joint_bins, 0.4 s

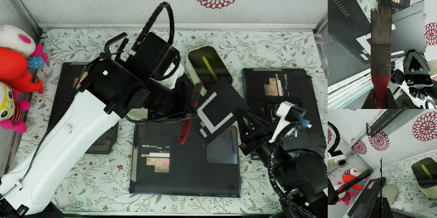R joints 21 37 17 19 -7 39, 269 -176 260, 88 48 0, 38 -70 -61, 2. L joints -42 107 115 -69 31 -46, 264 -47 292, -3 -66 -75, -7 -75 66, 13. Camera 54 23 821, 39 -2 -92, -5 -100 0

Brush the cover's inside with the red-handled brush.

128 128 128 128 128 128 0 140 121 108 130 113 150 0
